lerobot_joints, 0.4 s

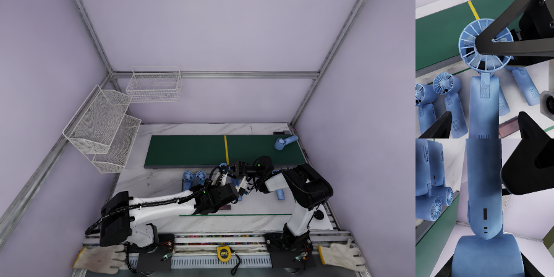R joints 20 105 32 75 -67 -103, 279 -28 164, 4 100 0, -26 1 96, 56. L joints -71 83 61 -37 -37 -38, 204 6 164, 69 -21 -69, -37 -93 -9, 68. Camera -118 64 894, 63 -1 -78, -1 -100 1
{"right_j1.pos": 19.9, "right_j2.pos": 104.6, "right_j3.pos": 32.3, "right_j4.pos": 75.0, "right_j5.pos": -66.7, "right_j6.pos": -103.0, "right_grip.pos": 60, "left_j1.pos": -71.4, "left_j2.pos": 83.3, "left_j3.pos": 60.6, "left_j4.pos": -37.1, "left_j5.pos": -36.5, "left_j6.pos": -38.2, "left_grip.pos": 74}

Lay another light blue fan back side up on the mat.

{"right_j1.pos": 19.9, "right_j2.pos": 104.6, "right_j3.pos": 32.3, "right_j4.pos": 75.0, "right_j5.pos": -66.7, "right_j6.pos": -103.0, "right_grip.pos": 45, "left_j1.pos": -69.2, "left_j2.pos": 85.0, "left_j3.pos": 57.9, "left_j4.pos": -31.1, "left_j5.pos": -35.6, "left_j6.pos": -35.4, "left_grip.pos": 75}
